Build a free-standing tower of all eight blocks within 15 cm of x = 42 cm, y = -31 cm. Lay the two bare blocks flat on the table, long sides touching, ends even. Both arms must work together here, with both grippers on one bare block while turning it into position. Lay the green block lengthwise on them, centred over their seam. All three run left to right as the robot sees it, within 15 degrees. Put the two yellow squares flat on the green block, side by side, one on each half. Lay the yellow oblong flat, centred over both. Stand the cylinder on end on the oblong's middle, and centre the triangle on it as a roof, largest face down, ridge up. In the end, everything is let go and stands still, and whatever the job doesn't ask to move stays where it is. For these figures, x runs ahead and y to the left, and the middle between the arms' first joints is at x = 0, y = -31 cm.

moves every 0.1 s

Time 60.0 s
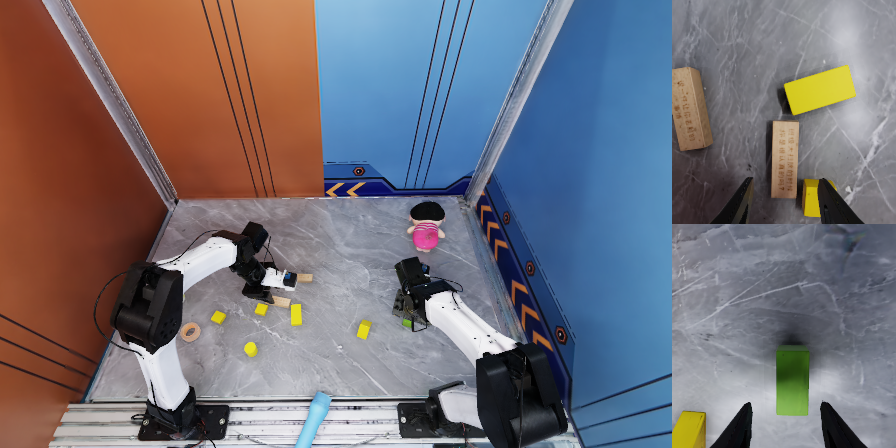C550 R548710351508594534596502471052 L452712363534594493483499402048

R506503499499501497500
R503502499
R501501499
hold
hold
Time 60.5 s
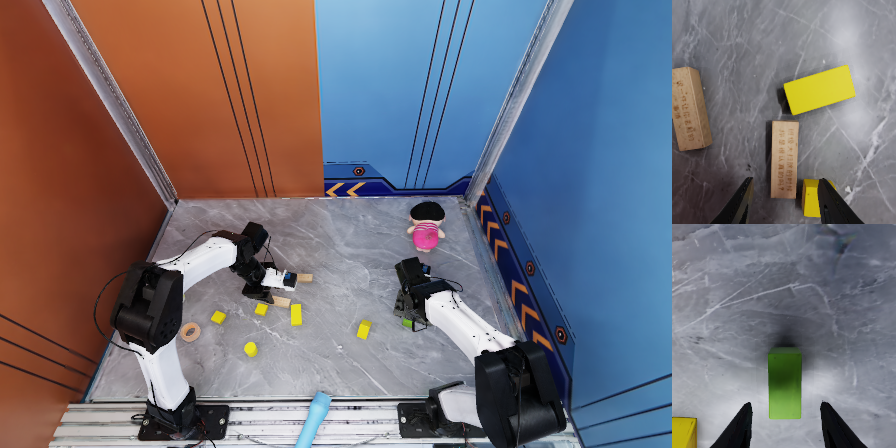C550 R549711351511594533595499470052 L452712363534594493483498402048

hold
L501508500
L503515500
L505524501
L507529504
L507528505
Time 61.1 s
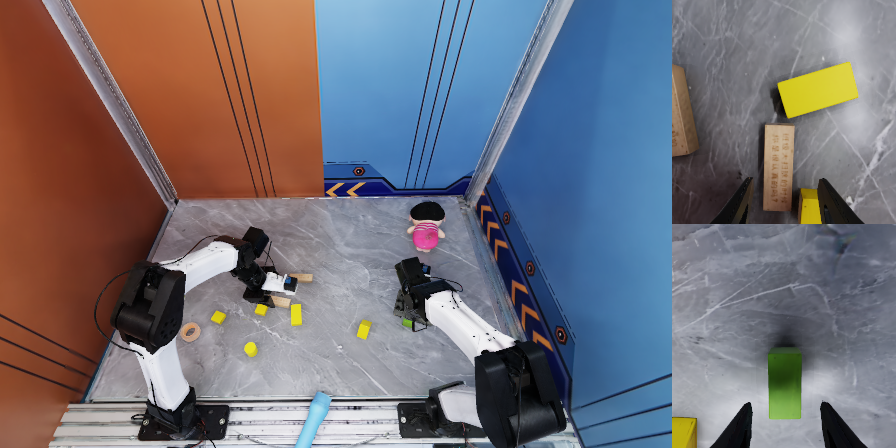C550 R549711351511594533595499470052 L452716361535594493483499401048

L506526505
L505520505
L504515505
L503513504
L502513502
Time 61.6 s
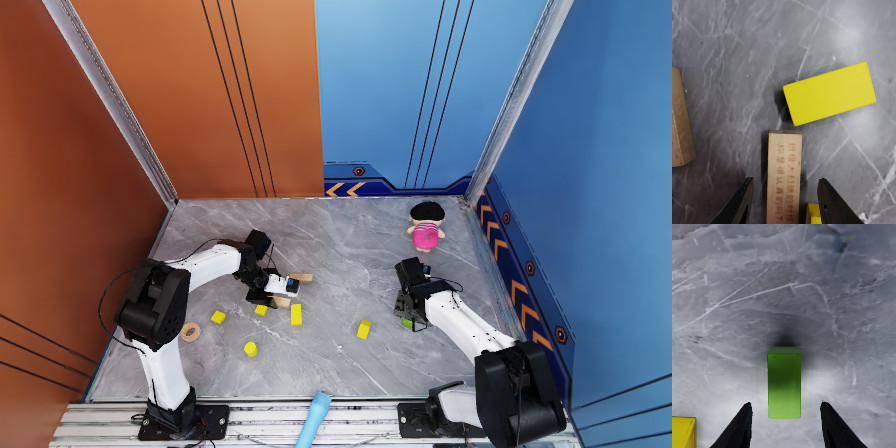C550 R549711350511594533595499470052 L453719362535593494483500401048

L502513501
L501510501
L501505501500500501468
L500501501501500500468
L500500501501500500483
